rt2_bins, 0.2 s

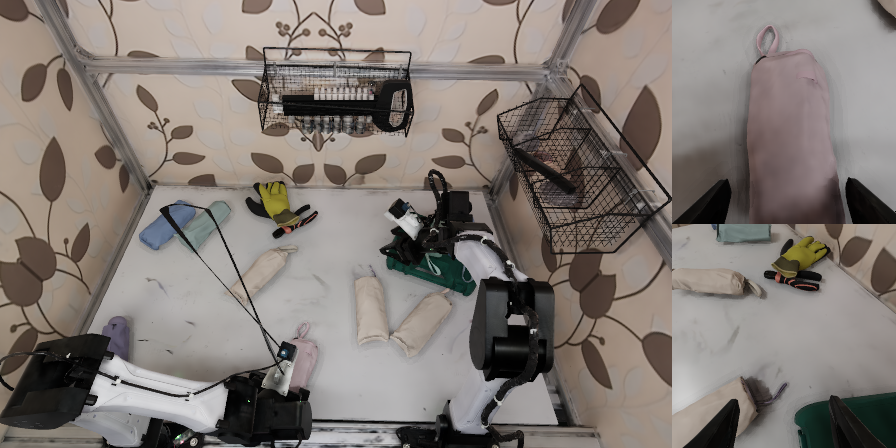R 417 -195 151, 40 71 -58, 87 -50 -2, 62. L 102 41 48, 59 -17 -79, -31 -95 -2, 78. Camera -142 -67 885, 64 1 -77, 2 -100 0

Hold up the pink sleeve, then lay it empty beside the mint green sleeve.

0 128 128 127 128 128 129 91 128 127 122 128 128 128 50
